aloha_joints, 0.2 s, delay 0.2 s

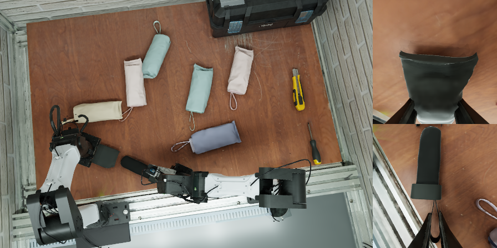R joints 80 98 50 -16 10 17, 95 54 36, 23 40 -89, 86 -51 0, 16. L joints 3 87 41 -43 -1 -58, 225 318 22, 2 2 -100, 87 -49 1, 54. Camera 67 4 1193, 17 -3 -98, -15 -99 1
[0.050, 1.518, 0.722, -0.749, -0.026, -1.015, 0.57, 1.388, 1.712, 0.871, -0.274, 0.171, 0.301, 0.17]

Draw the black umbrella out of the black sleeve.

[0.048, 1.521, 0.721, -0.772, -0.002, -1.015, 0.46, 1.395, 1.691, 0.859, -0.333, 0.154, 0.303, 0.00]
